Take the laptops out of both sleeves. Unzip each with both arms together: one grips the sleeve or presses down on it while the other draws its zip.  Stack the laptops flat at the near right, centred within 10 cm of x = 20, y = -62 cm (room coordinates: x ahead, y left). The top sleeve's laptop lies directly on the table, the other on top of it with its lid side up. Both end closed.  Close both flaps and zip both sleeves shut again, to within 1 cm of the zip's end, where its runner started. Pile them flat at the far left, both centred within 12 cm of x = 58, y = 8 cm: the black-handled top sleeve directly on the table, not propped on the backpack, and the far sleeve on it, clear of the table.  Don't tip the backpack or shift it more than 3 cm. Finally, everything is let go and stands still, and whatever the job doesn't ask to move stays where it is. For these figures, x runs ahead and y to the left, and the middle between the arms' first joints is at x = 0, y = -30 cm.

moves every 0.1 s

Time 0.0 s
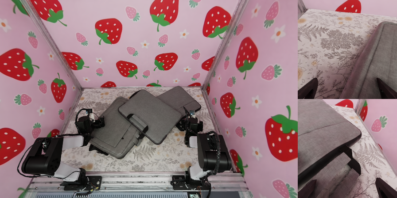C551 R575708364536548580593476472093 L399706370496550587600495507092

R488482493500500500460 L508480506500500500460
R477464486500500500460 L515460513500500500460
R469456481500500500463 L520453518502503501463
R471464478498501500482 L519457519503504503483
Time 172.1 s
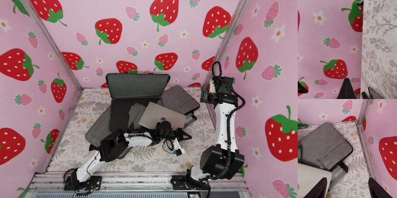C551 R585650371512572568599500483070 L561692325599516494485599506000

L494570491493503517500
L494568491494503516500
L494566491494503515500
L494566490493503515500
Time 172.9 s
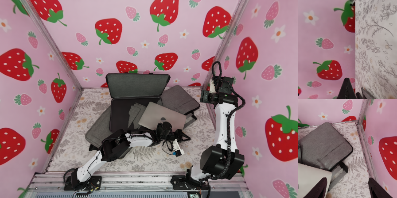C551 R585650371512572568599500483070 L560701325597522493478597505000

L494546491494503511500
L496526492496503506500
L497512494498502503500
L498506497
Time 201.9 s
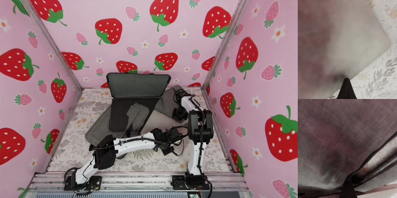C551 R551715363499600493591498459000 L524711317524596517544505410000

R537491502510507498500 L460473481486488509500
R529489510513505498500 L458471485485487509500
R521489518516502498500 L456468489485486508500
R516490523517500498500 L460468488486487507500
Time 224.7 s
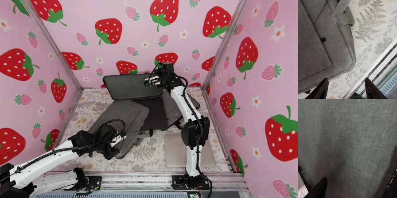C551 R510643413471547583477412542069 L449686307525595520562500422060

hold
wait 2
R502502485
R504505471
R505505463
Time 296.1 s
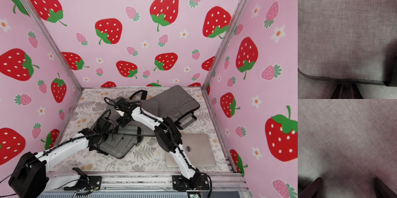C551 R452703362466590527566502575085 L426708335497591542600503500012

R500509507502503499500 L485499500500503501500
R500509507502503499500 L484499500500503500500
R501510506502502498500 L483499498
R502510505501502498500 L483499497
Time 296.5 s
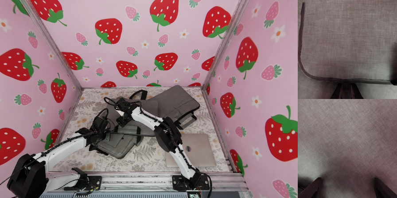C551 R452702363465589528566502575085 L423708336499591541600503496012

R502510505501502498500 L483499497
R503510505501502498500 L484499497
R503510505501502498500 L487499497
R503510505501502498500 L487499497501499500500
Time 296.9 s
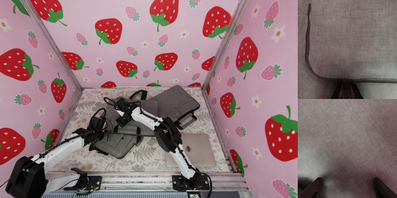C551 R452703363465589528566502575085 L420708336500591541600503493012

R503510505501502498500 L486499497501502500500
R503510505501502498500 L484499497501504500500
R503509505501502498500 L487499497501504500500
R503509505501502498500 L492499497
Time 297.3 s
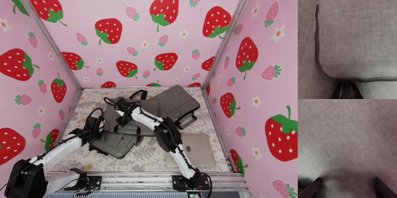C551 R452703363465589528566502575085 L417708337502591541599503489012

R503509505501502498500 L495499496
R503510505501503498500 L497499496
R503509505501502498500 L497499496
R503510505501502498500 L498499496
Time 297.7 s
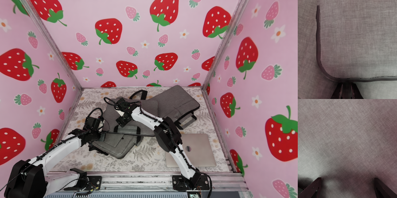C551 R451703362465589528566502575085 L416708336502591541599503488012

R503510505501502498500 L498499496
R504510505501503497500 L498499497
R504510506501503497500 L499500498
R505510506501503497500
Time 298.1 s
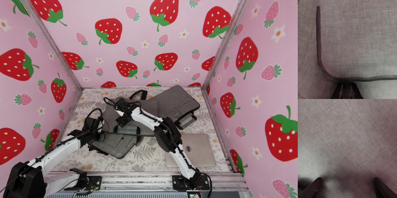C551 R451702362465589528566502575085 L416707336502591542599503488012

R505510506501503497500
R505510506501503497500
R505510506501503497500
R505510506501503497500
R506512506501503497500
R507514505501503497500
R507514505501503497500 L496500500500500500500
R507514505501503497500 L493500500500502500500
R507514505501503497500 L492499501500509500500
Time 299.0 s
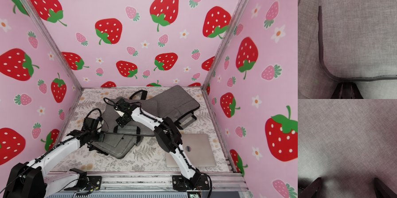C551 R451702362464589529566502575085 L414708336503591542599503487012

R508514505500503497500 L492499501500517500500
R509514505500503496500 L492499501500523501500
R509514504500503496500 L496500501500528501500
R509514504499503495500 L499500501500531501500
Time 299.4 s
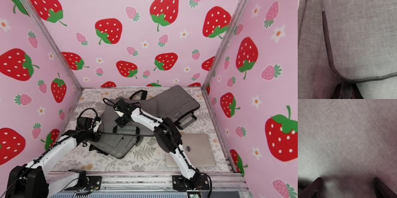C551 R450702362463588529565502576085 L410707336509591541596503474013

R510514504499503495500 L500499502500533501500
R510514504499503495500 L499499503500533501500
R510514505499503495500 L499499505499533501500
R510514505499503495500 L501499505500525501500
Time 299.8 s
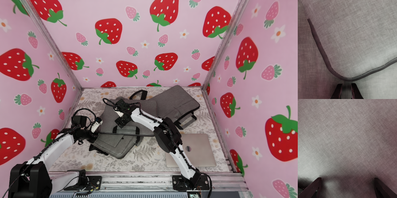C551 R449702362463588529565503576085 L409707337519591536586502449012

R511514505499504495500 L500498506500524501500
R511513505499504495500 L498499507501524501500
R511513505500504495500 L497498508501520501500
R511513505500503495500 L497498509501522501500
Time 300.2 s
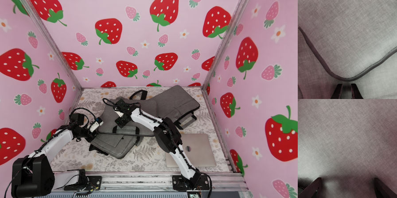C551 R449702362462588529565503576085 L408707337525592531576502435012

R511513505499503495500 L497498509502524501500
R512514505499503495500 L497498509502520501500
R512514504499504495500 L500498507502515500500
R511514505499504495500 L501499505502511500500
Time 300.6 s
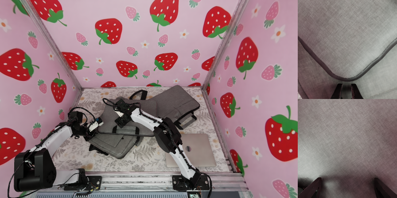C551 R449702362462588529565503576085 L406707339528592527567502426012

R512514504499504495500 L502499505502508500500
R512514504499503495500 L502499505502506499500
R512514504499503495500 L502499505501505499500
R512514504499503495500 L502499505501504499500
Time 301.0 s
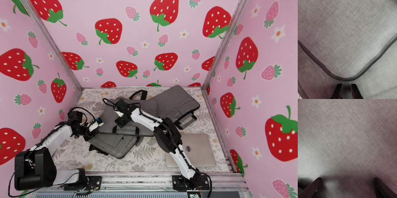C551 R449703362462588529565503576085 L406707339529592526563502422012

R512514504499504495500 L502498505502503499500
R512514504499504495500 L502498504
R512514504499504495500 L502499503
R512514504499503495500 L502499503
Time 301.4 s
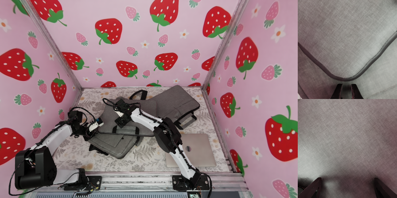C551 R449703362462588529565503576085 L406707339529592525561502421012

R512514504499503495500 L502499503
R512514504499503495500 L502499503
R512514504499504495500 L502499503
R512514504499504495500 L502499503
R513514504499504495500 L502499503
R512514504499503495500 L502499503
R512514504499503495500 L502499502
R512514504499503495500 L502499502
R512514504499504495500 L502499502
R513514504499504495500 L499499502
R512514504499503495500 L495498502500501499500
R512514504499503495500 L494498505500509499500
R513514504499503495500 L493498507500516500500
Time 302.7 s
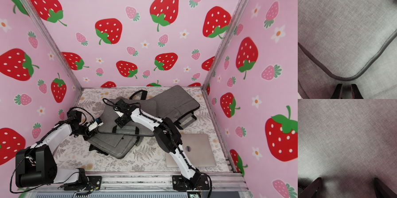C551 R449702362462587530565502576085 L405707340532591525559501419012

R513514503498503495500 L493498507500521502500
R512513503498503495500 L496498505500525502500
R513513502498503494500 L498498503500527502500
R512513501498503494500 L499498503500528502500
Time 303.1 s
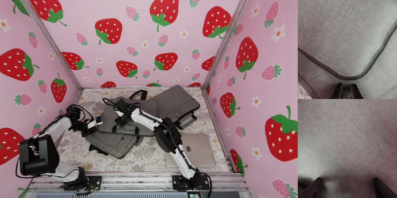C551 R449702363462587531566502575085 L404707344536592518542501409012

R512513501498503494500 L500498502500529502500
R512513501498502494500 L501498502499529501500
R511513501498502495500 L502498501499529501500
R511513501498502495500 L502498500499529500500
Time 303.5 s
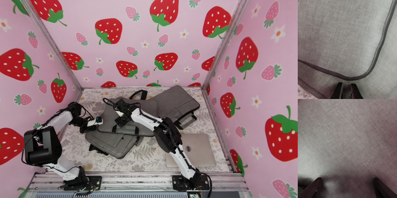C551 R449702363462587531566502575085 L403707347538592509518502402012

R511513501498502494500 L502498499498524500500
R511513500498502494500 L503498499498520500500
R511513501498502494500 L503498497498516501500
R511513501498502495500 L503498494498512501500
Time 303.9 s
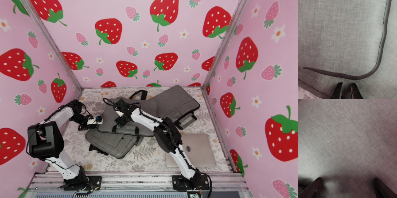C551 R449702363462587531566502575085 L403707350540592505504503400012

R511513501498502495500 L503498492498510501500
R511513500498502495500 L503498491497508501500
R511513500498502494500 L503498491497507501500
R511513500498502494500 L503498491497507501500
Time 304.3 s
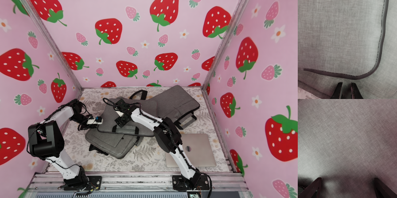C551 R449702363462587531566502575085 L403707350540592504501504400012

R511513501498502495500 L503498491497506501500
R511513501498502495500 L503498491497504501500
R511513501498502494500 L503499492497502501500
R511513501498502494500 L503499492496501500500
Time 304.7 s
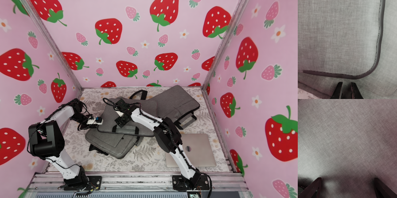C551 R449702363462587531566502575085 L403707350538592503497504400012

R511513501498502495500 L503499492497500500500
R511513501498502495500 L503499492497500499500
R511513501498502495500 L502499493497499499500
R511513501498502495500 L502499494497499499500
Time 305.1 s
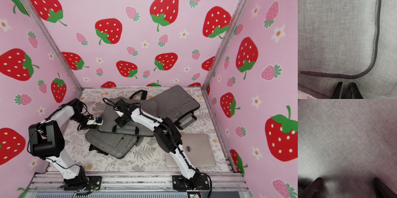C551 R449702363462587531566502575085 L403707349537593501495503400012

R511513501498502495500 L502499496
R511513501498502495500 L502499498
R511513501498502495500 L502500500
R511513501498502495500
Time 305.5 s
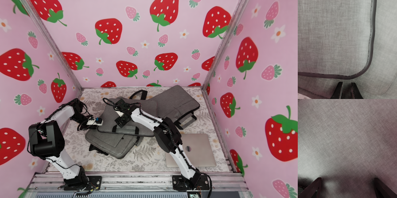C551 R449702363462587531566502575085 L403707348537593499495501400012

R511514501498502495500
R511513501498502495500
R511513501498502495500
R511513501498502495500
R511513501498502495500
R511513501498502495500
R511513501498502495500
R511513501498502495500 L502500507501501499500
R511513501498502495500 L502500513501503498500
R511513501498502495500 L503499518501503498500
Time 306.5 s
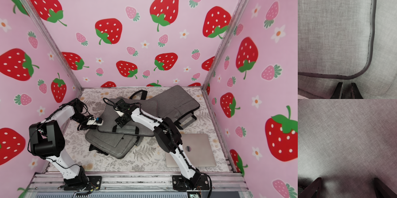C551 R449702363462587531566502575085 L403707348538593498495499400012

R510513500498502495500 L503499523502503499500
R510513499498502495500 L503499526503502499500
R509514498498502494500 L502499527503501499500
R508514496498501494500 L500499528503500499500
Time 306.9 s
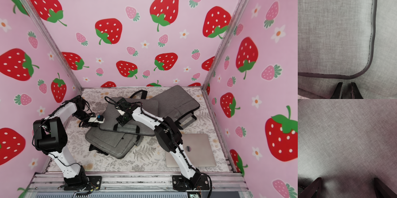C551 R451702365463587533568501573085 L405707353538592495492498400012

R506514494497500495500 L500499530504499499500
R505514493497500495500 L499500525504499499500
R505514493497499495500 L499500525504499499500
R505514493497499495500 L499500524504498499500
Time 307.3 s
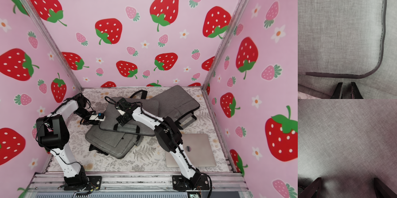C551 R451702366463587533568501573085 L405707356538592494491497400012

R505514493497499495500 L499500525504498499500
R505513493497499495500 L499500522505498499500
R505513493497499495500 L499500522505497499500
R505513493497499495500 L499500523504497499500
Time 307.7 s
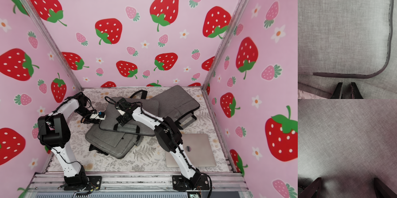C551 R451702366463587533568501573085 L405707359538592494491497400012

R505513493497499495500 L499500525504497499500
R505513493497499495500 L499500525504497499500
R505513493497499495500 L498500521505497499500
R505513493497499495500 L498500518505497499500
